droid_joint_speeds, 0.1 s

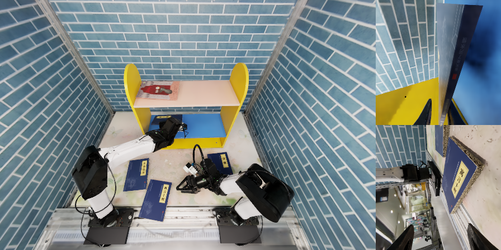R joints 38 88 13 39 -63 59, 111 -32 86, -26 93 -28, 5 -28 -96, 67. L joints -43 107 81 -14 -50 60, 439 67 215, 88 21 -41, -42 -4 -91, 21. Camera -57 -58 801, 64 -1 -77, -1 -100 1

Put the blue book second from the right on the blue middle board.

[0.04, -0.01, 0.00, 0.00, 0.01, -0.01, 0.26, -0.02, 0.00, -0.14, 0.06, 0.03, -0.05, 0.65]
